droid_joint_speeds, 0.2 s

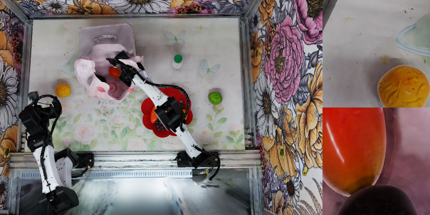R joints 37 138 120 -57 -5 -15, 413 33 53, 16 23 -96, 80 -59 -1, 49. L joints 25 47 29 -19 11 9, 271 394 164, 80 15 -59, 18 -98 0, 94. Camera 36 -125 1410, 16 0 -99, -1 -100 0

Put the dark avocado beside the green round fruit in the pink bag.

[0.00, 0.00, 0.01, -0.01, 0.00, 0.00, 0.94, 0.00, 0.00, 0.00, 0.00, 0.00, 0.00, 0.00]
